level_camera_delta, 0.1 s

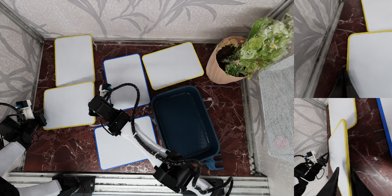R -253 742 120, -70 63 34, 66 75 -2, 26. L -540 814 99, -8 71 70, 99 -4 16, 0. Camera 828, 0 98 20, 100 0 0

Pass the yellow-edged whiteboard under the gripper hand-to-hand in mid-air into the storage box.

R483465501505499527488 L516514489494502494501
